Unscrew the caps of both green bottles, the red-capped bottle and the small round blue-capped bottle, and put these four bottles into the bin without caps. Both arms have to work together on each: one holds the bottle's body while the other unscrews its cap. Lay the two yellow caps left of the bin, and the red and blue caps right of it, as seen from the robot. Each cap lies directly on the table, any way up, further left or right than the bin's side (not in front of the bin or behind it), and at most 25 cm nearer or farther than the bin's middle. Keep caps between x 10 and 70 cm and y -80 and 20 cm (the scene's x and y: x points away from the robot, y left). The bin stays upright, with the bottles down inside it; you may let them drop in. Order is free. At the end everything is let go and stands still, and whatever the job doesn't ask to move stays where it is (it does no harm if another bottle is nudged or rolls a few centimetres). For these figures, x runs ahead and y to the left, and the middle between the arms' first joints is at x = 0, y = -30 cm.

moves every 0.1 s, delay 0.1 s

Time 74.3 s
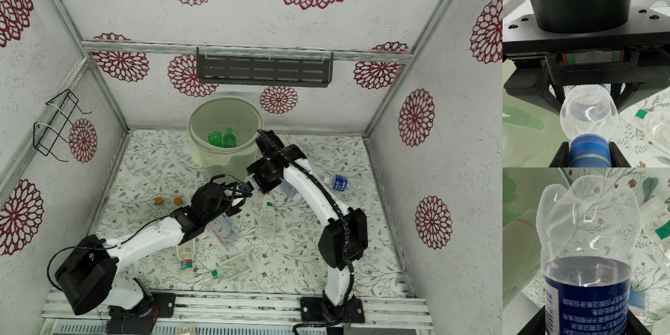C556 R506698367466591523555539426056 L501692359565536567550546427029

L499500501500500500486
L499500501500500500486
L499500501500500500486
L499500500492494490490
L499500500484489481490
L499500500471481466490
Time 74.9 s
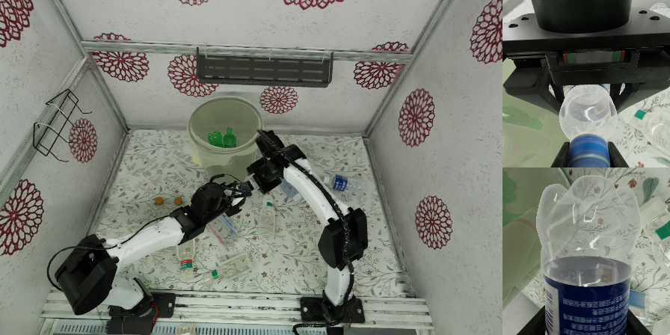C556 R506698367466591523555539426056 L501691359565536567554540426029

L499500500462476454490
L500499500455472447490
L499499500452470443490
L499499500451469441490
L498499500450468441490
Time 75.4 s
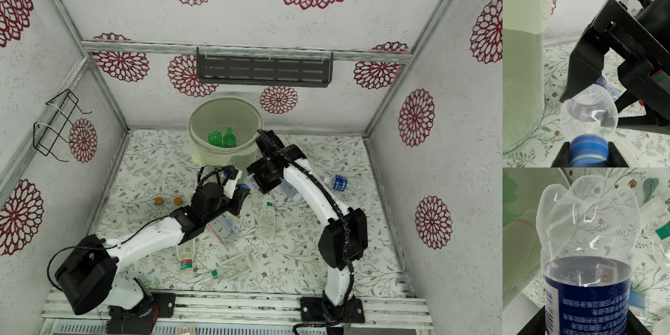C556 R506698367466591523555539426056 L500691360563535569576458451029

L498498500450467441490
L497498499449467441490
L496498499449467441490
R498500498 L495498499449467441490
R497500497 L495499499456471450490
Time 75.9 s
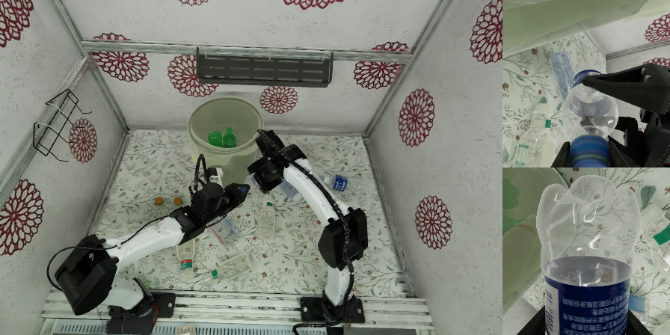C556 R507699368468592525555539426056 L500692360561536570533408519029

R496500497498499502490 L494499499463475458490
R496500497 L493499497475482472490
R496500498 L491498496485488484490
R497500498 L488497492492493492490
R498500499 L485496489496495497490
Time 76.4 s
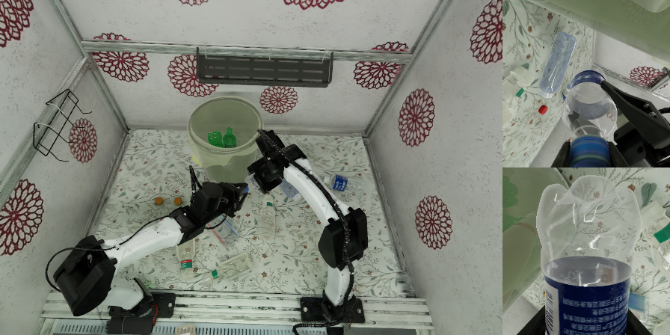C556 R506698367466591522555539426056 L499692358561538570502411546029

L483495486498496498490
R502501503 L482494484498496499490
R504501504502501498490 L484496486499497500490
R503501505503501498490 L486499487498497501490
R502500507503501499490 L489510490497498503490
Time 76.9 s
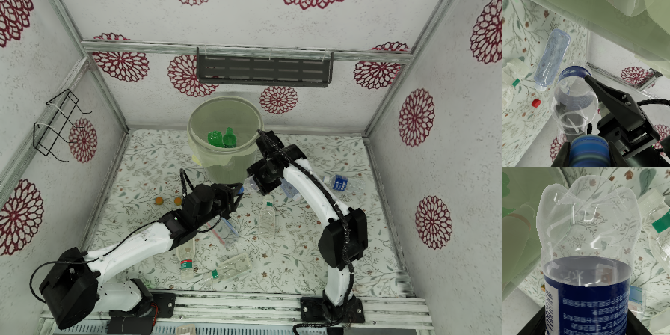C556 R506699365465592520556537426056 L495686355561534572497410544029

R501500506503501499490 L492516491496498504490
R500499506 L493516493496498504490
R500499505 L494514493496498503490
R499499503 L494513494496498503490
R499500502 L494513494496499503490
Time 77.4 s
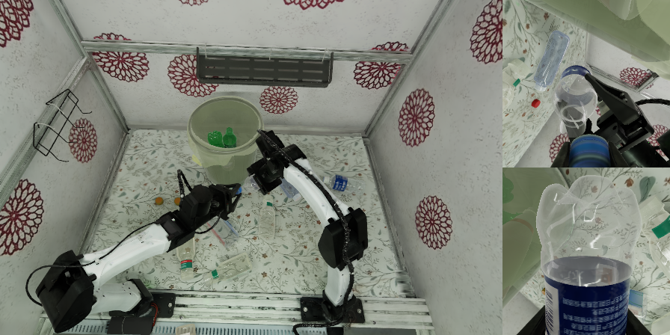C556 R506699367466592522555538426056 L494687355560535572498411545029

L495510495497499503490
L497506496
L498502498
hold
hold
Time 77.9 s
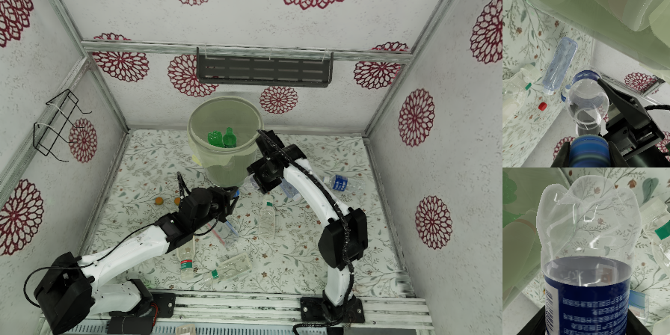C556 R506698367466591523555539426056 L492690354558539572499412548029

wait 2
R505485502503502500490
R511470504506504501490
R517446508512506502490
R522426510517508504490
R523409513522509507490 L515503502502505510490
